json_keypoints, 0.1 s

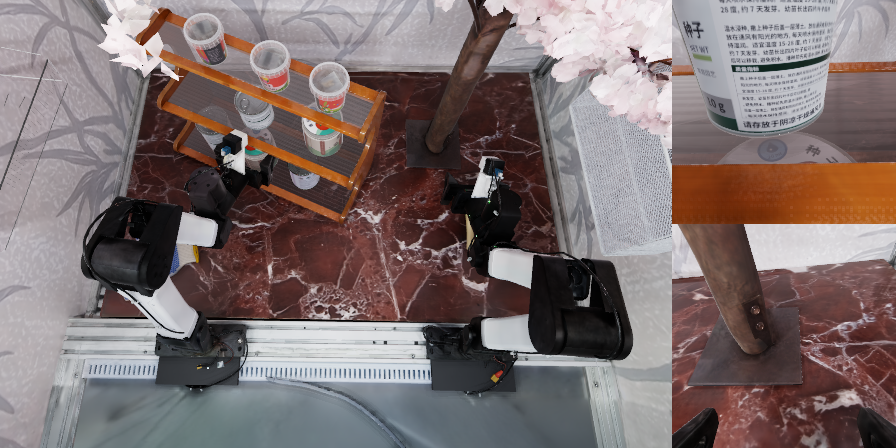R 379 -314 72, 91 3 -41, -1 -100 -8, 93. L 441 193 109, 91 -40 -14, -40 -92 -1, 84. Camera 20 -3 855, 29 1 -96, 1 -100 0
{"right": {"points": [269.6, -316.7, 121.7, 379.3, -257.1, 76.6, 378.3, -370.1, 67.3]}, "left": {"points": [332.0, 240.3, 125.3, 419.9, 144.9, 108.5, 461.8, 240.2, 109.5]}}

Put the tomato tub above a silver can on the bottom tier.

{"left": {"points": [336.1, 236.4, 107.7, 431.3, 160.0, 85.4, 456.7, 217.7, 85.1]}}
